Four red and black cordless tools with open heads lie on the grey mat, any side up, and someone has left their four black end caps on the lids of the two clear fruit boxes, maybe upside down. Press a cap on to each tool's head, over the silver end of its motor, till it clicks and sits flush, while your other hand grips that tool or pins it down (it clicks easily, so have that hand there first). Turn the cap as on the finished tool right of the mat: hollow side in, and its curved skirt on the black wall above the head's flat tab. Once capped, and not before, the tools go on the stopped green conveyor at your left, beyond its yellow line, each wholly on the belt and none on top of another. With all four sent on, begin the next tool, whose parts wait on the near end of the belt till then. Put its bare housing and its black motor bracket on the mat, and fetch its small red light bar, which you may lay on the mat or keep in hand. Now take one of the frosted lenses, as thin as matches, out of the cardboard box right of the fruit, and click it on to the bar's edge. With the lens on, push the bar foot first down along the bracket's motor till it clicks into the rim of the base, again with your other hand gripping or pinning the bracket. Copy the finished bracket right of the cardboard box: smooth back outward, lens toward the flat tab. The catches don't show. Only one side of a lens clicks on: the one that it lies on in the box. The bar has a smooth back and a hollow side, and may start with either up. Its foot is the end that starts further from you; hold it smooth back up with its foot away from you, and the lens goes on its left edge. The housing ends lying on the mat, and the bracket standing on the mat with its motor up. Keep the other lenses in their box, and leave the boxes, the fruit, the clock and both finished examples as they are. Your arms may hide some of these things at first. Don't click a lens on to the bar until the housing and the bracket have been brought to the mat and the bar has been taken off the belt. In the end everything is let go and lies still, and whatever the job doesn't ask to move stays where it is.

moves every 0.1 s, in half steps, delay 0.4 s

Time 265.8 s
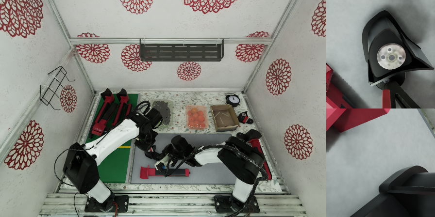C551 R494718336422561517460432561003 L484692338508599506556491583004

R502520506 L482504477491496510496
R502518506 L483504479491498510496
R500518506 L483502481493498509496
R500518506 L484502483493498509496
R502516506498506496500 L484502483493498509496
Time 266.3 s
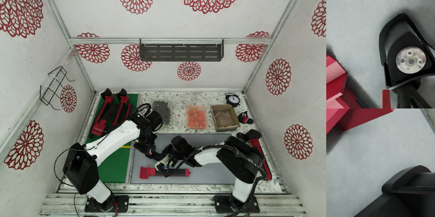C551 R494719336422561517460431561003 L483693335504600503556495583004

R505516502498504494500 L488502486494498507496
R507516501498504494500 L491502489495498504496
R506516500498504494500 L495502493
R506516498498502494500
R507514497495502493500
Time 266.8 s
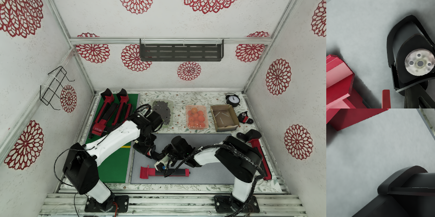C551 R494719337421559518461430560003 L482693334502600501556498583004

R507516495495500493500
R507514495495500493500
R507514497496500495500
R506512498
R506512498 L504516509
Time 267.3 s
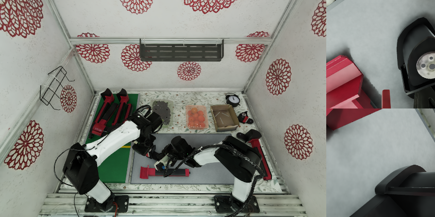C551 R493719337421559519462430560003 L480694333500600500555500584004

R506512498 L504530516502502499496
R506512498 L507538521
R506512498 L509538527504502500496
R506512498 L511534528
R506512498 L510532524
R506512498 L508530520
R507512497 L507530517
R506512498 L507530517
